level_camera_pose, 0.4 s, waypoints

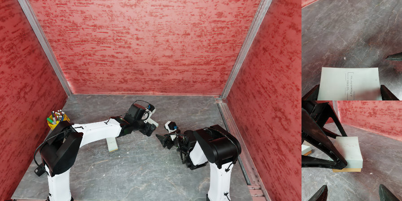R 60 728 482, -72 16 67, 68 1 73, 65. L -12 704 518, 47 69 55, 75 1 -66, 79. Camera 815, 0 71 71, 100 0 0
R515682370428516567568501573065 L497676380547569555575501434079

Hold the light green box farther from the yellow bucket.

R514683370427517566567500574064 L497675379548569555575501434076
